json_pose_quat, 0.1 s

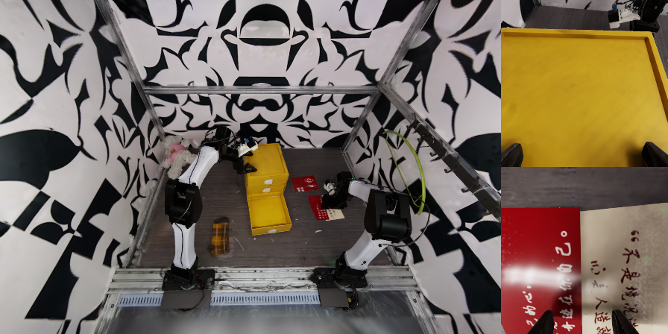R 319 -340 17, 13 11 -99, 4 -99 -10, 42. L 438 49 235, 13 -83 -55, -99 -15 0, 89. Camera -127 76 894, 63 -2 -78, -1 -100 2
{"right": {"position": [0.319, -0.340, 0.017], "rotation": [0.053, -0.996, -0.015, -0.066], "gripper": 0.042}, "left": {"position": [0.438, 0.049, 0.235], "rotation": [0.309, 0.666, -0.575, 0.362], "gripper": 0.089}}

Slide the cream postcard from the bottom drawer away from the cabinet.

{"right": {"position": [0.324, -0.329, 0.019], "rotation": [0.062, -0.995, -0.019, -0.075]}, "left": {"position": [0.438, 0.054, 0.219], "rotation": [0.300, 0.679, -0.576, 0.343], "gripper": 0.090}}
